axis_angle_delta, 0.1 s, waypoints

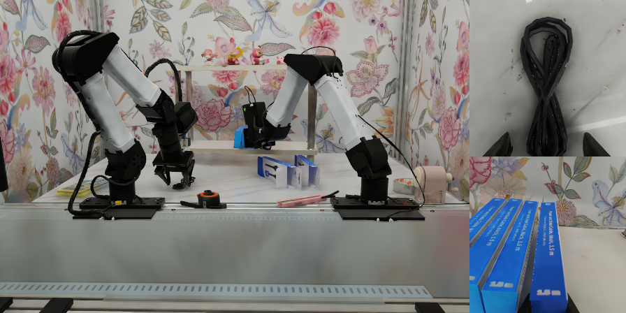R 477 -46 104, 98 -11 -18, -9 -99 9, 22. L 191 199 19, 40 -9 -91, -21 -98 0, 59. Camera -1071 -17 333, 98 4 -19, 4 -100 -1

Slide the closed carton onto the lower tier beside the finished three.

right position: -0.1 0.0 -0.2; rotation: -0.55 0.64 0.54 0.5; gripper: 2.0
left position: 0.0 0.1 0.0; rotation: 0.47 0.22 -0.86 1.1; gripper: 5.8
